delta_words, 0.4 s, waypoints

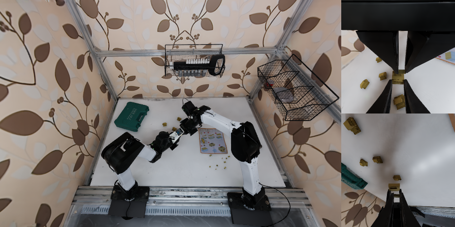R 50 781 477, -40 92 5, 59 30 -75, 13. L 17 801 468, 58 43 69, 62 32 -72, 24. Camera 881, -3 78 63, 100 4 0

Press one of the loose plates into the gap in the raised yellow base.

R left 3 up 2 away 8 tipaway 1 tipleft 1 close 13 L right 0 close 24
